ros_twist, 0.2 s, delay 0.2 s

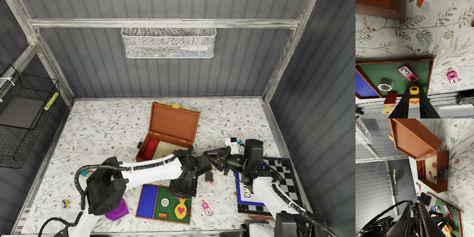R 282 -170 159, 48 82 -30, -21 -22 -95, 20. L 160 -71 45, -11 0 -99, -19 -98 2, 19. Camera -122 -49 882, 63 -1 -77, -2 -100 0

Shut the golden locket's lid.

right_twist: {linear: {x: 0.000, y: 0.000, z: 0.000}, angular: {x: 0.00, y: 0.00, z: 0.00}}
right_gripper: {position: 0.020}
left_twist: {linear: {x: -0.001, y: 0.002, z: -0.005}, angular: {x: 0.00, y: 0.00, z: -0.03}}
left_gripper: {position: 0.000}
